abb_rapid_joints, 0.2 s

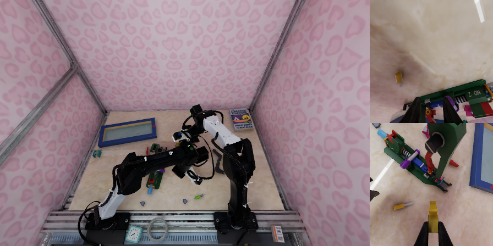R joints 22 113 99 -63 -38 -94, 352 -48 165, -8 65 -76, 87 41 26, 13. L joints -63 130 113 -81 -13 64, 223 -38 75, 12 24 -96, -80 60 5, 30. Camera -114 -80 884, 64 1 -77, 0 -100 -2
T_ROB_R: MoveAbsJ [22.1,112.9,99.2,-63.3,-38.5,-94.2], vmax, fine, tool0;
T_ROB_R: g_MoveTo 13.0;
T_ROB_L: MoveAbsJ [-62.6,129.9,112.6,-81.0,-13.1,63.9], vmax, fine, tool0;
T_ROB_L: g_MoveTo 30.4;

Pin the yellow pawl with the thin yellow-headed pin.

T_ROB_R: g_MoveTo 0.0;
T_ROB_L: MoveAbsJ [-63.2,134.8,117.6,-79.3,-19.6,70.1], vmax, fine, tool0;
T_ROB_L: g_MoveTo 30.9;
